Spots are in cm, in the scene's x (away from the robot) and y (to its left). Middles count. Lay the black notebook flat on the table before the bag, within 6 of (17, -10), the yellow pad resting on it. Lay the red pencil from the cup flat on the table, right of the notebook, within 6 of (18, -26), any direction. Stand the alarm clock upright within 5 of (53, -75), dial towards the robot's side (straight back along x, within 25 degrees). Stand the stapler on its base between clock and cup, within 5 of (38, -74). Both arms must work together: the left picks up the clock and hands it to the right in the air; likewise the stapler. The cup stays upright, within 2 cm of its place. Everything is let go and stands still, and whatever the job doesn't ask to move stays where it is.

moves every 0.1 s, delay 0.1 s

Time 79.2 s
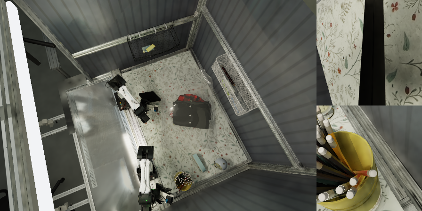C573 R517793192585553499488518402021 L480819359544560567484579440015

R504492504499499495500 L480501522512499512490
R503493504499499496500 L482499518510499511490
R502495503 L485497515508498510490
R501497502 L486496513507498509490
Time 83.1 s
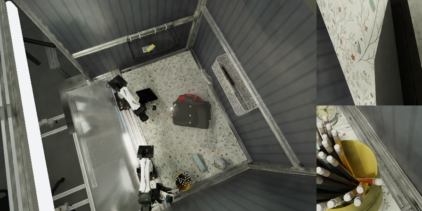C573 R518791193587550499489517402021 L476819364537556574477583449069

L491527483497496498500
L488533482498496500500
L485535483498495500500
L486530487500496501500
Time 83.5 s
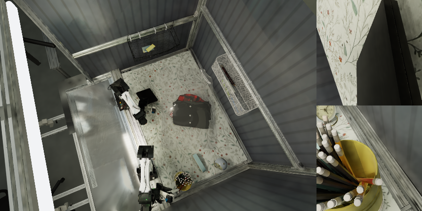C573 R518791193587550499489517402021 L474827358539557573477582448069

L482523484501495502500
L479516480502495502500
L479501476503497503500
L479486477505497504500
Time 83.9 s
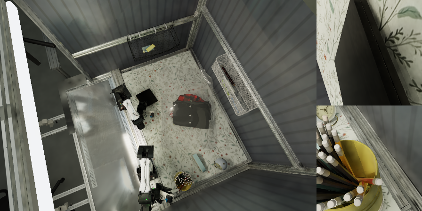C573 R518791193587550499489517402021 L470833349540557572476582448069

L488470495504495503500
L495462509504494503500
L499461519504493503500
L505461527500492501500
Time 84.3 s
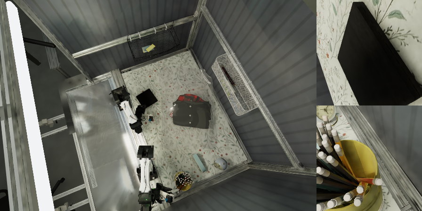C573 R518791193587550499489517402021 L469825345539558571477581446069

L510464531499492500500
L514466536499493499500
L511476526501496500500
L511476525500497500500
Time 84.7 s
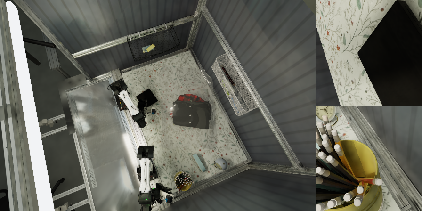C573 R518791193587550499489517402021 L473815353533562571486578439069

L511475526499496500500
L513470532498494499500
L510475525499496499500
L508476525499497499500
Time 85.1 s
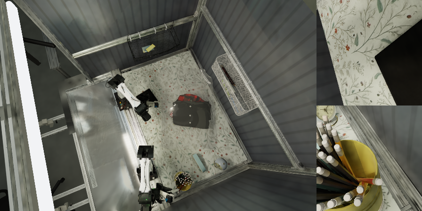C573 R518791193587550499489517402021 L478806362530565570495574433069

L508476526499496499500
L510471532497494498500
L508475524498496498500
L506475523498497498500
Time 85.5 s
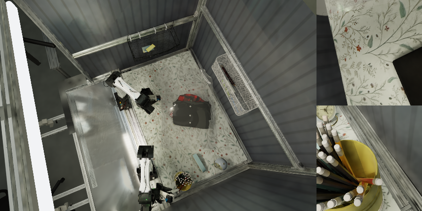C573 R518791193587550499489517402021 L481798371528567568503571429069

L505475525498496499500
L507471530497494497500
L505477523498496498500
L504477521497497498500
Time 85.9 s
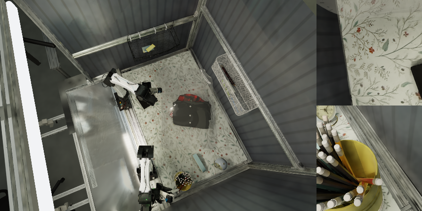C573 R518791193587550499489517402021 L483789379526569567511567427069

L504477523497497498500
L505471529495494496500
L504478520495496496500
L504479518494497496500
